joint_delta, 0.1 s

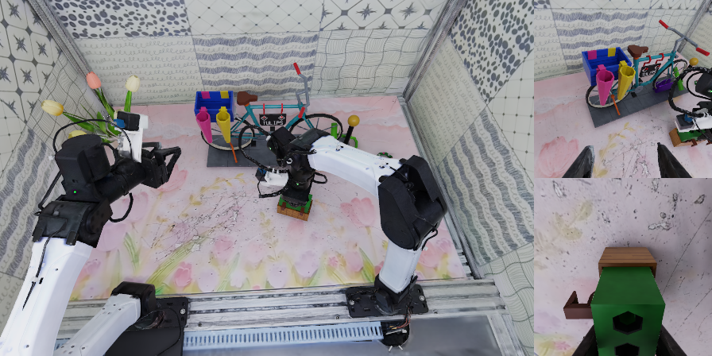R joints 36 104 80 -63 1 -32, 275 -94 89, 2 2 -100, 94 -35 1, 40. L joints -10 48 55 -30 19 0, 288 206 319, 79 -47 -39, -45 -88 16, 49. Camera -117 2 858, 51 -2 -86, -5 -100 -1

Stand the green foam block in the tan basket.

R499510474534502499460 L500500500500500500501
